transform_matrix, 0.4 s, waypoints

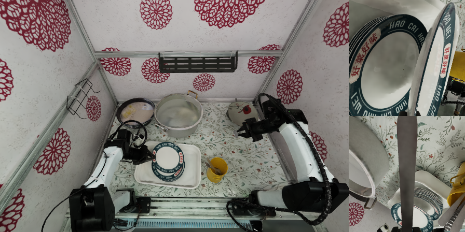R 277 -231 254, 28 50 -82, -85 -27 -46, 10. L 199 198 138, 15 -72 -67, 9 -67 74, 4. Camera -122 61 857, 64 3 -76, 2 -100 -2
right matrix: 0.452 -0.847 0.280 0.277 -0.820 -0.270 0.504 -0.231 -0.352 -0.458 -0.817 0.254; gripper: 0.010
left matrix: 0.984 0.093 0.152 0.199 0.175 -0.667 -0.724 0.198 0.034 0.739 -0.672 0.138; gripper: 0.004

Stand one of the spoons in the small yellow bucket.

right matrix: 0.302 -0.944 0.137 0.154 -0.541 -0.051 0.840 -0.158 -0.785 -0.327 -0.526 0.266; gripper: 0.000
left matrix: 0.987 0.113 0.118 0.188 0.163 -0.607 -0.778 0.190 -0.016 0.787 -0.617 0.136; gripper: 0.000
